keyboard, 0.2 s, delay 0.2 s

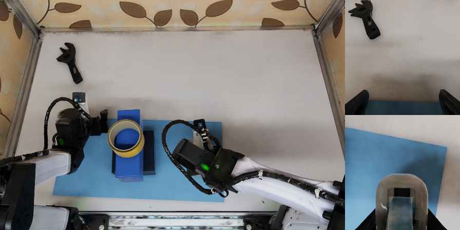R 73 784 206, -7 88 47, 99 0 16, 56. L -288 815 360, 0 59 81, 100 0 0, 93. Camera 857, -1 92 40, 100 1 0

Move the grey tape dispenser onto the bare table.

R> x41
